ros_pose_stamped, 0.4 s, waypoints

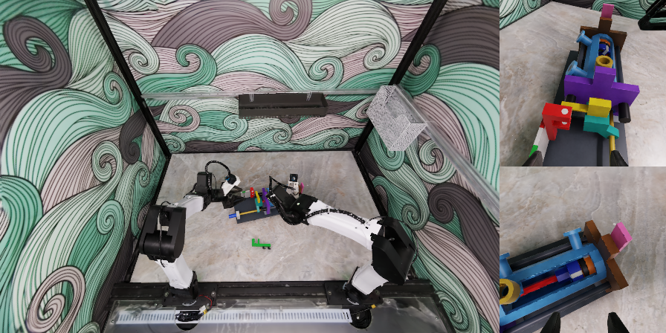R 331 -103 157, 72 -21 -66, -21 -97 8, 36. L 370 113 125, 27 -89 -38, -94 -32 10, 52. Camera -114 61 905, 64 1 -77, -1 -100 -2
right_pose: {position: {x: 0.3313, y: -0.1028, z: 0.1574}, orientation: {x: 0.908, y: -0.081, z: 0.403, w: 0.081}}
right_gripper: {position: 0.0355}
left_pose: {position: {x: 0.3700, y: 0.1133, z: 0.1248}, orientation: {x: 0.691, y: -0.460, z: 0.430, w: 0.356}}
left_gripper: {position: 0.0522}

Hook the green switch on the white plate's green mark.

right_pose: {position: {x: 0.3468, y: -0.2160, z: 0.1939}, orientation: {x: 0.894, y: -0.313, z: 0.315, w: 0.065}}
right_gripper: {position: 0.0361}
left_pose: {position: {x: 0.3152, y: 0.0959, z: 0.1406}, orientation: {x: 0.853, y: -0.334, z: 0.308, w: 0.258}}
left_gripper: {position: 0.0523}
